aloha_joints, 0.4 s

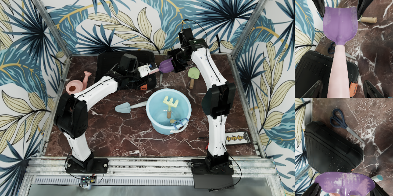R joints 16 126 129 -66 -17 81, 492 -117 200, 32 40 -86, -80 -37 -47, 70. L joints -30 105 81 -14 14 40, 434 10 190, 53 -59 -61, -85 -37 -38, 62. Camera -141 -10 940, 50 2 -87, 1 -100 -2
[-0.526, 1.829, 1.418, -0.241, 0.251, 0.696, 0.67, 0.276, 2.198, 2.256, -1.159, -0.289, 1.414, 0.75]

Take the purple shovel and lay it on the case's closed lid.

[-0.539, 1.886, 1.471, -0.181, 0.263, 0.694, 0.66, 0.274, 2.202, 2.254, -1.157, -0.289, 1.410, 0.56]
